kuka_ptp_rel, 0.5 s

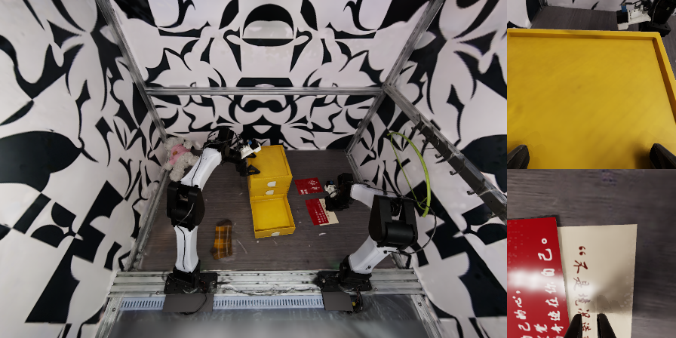R joints -6 99 56 -38 -6 -12, 320 -326 25, 17 9 -98, 10 -99 -8, 10. L joints -15 117 110 -50 50 50, 438 49 235, 13 -83 -55, -99 -15 0, 89. Camera -127 76 894, 63 -2 -78, -1 -100 2

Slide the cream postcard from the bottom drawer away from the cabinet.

R: PTP_REL {A1 0.08, A2 0.67, A3 0.49, A4 -0.27, A5 -0.04, A6 -0.04}
R: GRIP(9.5)
L: GRIP(89.6)
